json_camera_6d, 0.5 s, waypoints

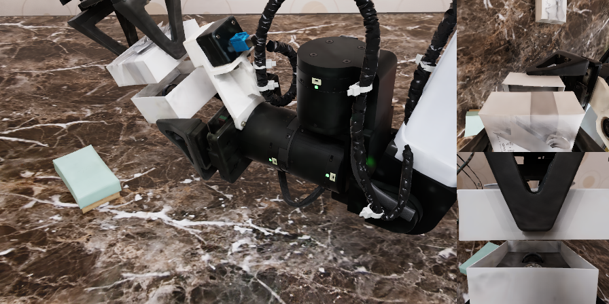R -42 -50 501, -78 -31 54, 59 -66 46, 70. L -78 -106 471, 46 75 47, 66 6 -75, 76. Camera 397, -1 -76 -65
{"right": {"position": [-0.042, -0.050, 0.501], "rotation": [-0.218, -0.681, -0.700, 0.588, -0.664, 0.463], "gripper": 0.070}, "left": {"position": [-0.078, -0.106, 0.471], "rotation": [0.590, -0.655, 0.473, 0.664, 0.059, -0.746], "gripper": 0.076}}

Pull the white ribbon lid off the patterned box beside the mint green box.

{"right": {"position": [-0.042, -0.050, 0.501], "rotation": [-0.210, -0.680, -0.703, 0.585, -0.664, 0.467], "gripper": 0.066}, "left": {"position": [-0.138, -0.122, 0.536], "rotation": [0.502, -0.668, 0.549, 0.756, 0.031, -0.654], "gripper": 0.072}}
